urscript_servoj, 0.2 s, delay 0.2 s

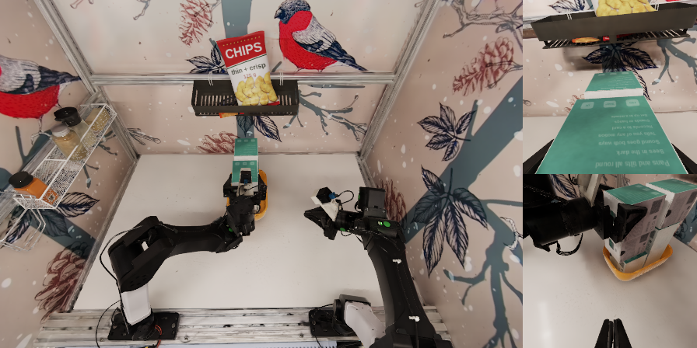R joints -8 57 50 -45 -57 -48, 250 -198 245, 45 78 -43, 87 -50 0, 0. L joints -53 108 61 48 -55 5, 399 -2 241, 100 4 1, 4 -100 -7, 88. Camera -117 -47 874, 64 -1 -76, -2 -100 0
servoj([-0.1321, 0.9922, 0.8745, -0.7877, -0.9905, -0.8314]) # right
rq_move(255) # right
servoj([-0.9223, 1.8883, 1.0684, 0.8441, -0.9646, 0.0828]) # left
rq_move(0) # left

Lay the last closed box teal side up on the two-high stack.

servoj([-0.9240, 1.8423, 1.0999, 0.8484, -0.9625, 0.0806]) # left
